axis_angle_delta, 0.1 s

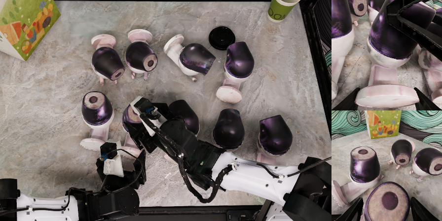R 262 28 125, 67 64 -38, 70 -71 4, 72. L 184 55 45, 87 -29 -39, -19 -94 27, 78. Camera -1 -21 828, 37 -3 -93, -1 -100 2

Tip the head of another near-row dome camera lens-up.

right position: -0.3 -0.3 0.8; rotation: 0.51 0.73 -0.45 1.0; gripper: 9.4
left position: 0.0 -0.1 0.1; rotation: -0.96 0.14 0.25 1.1; gripper: 6.0
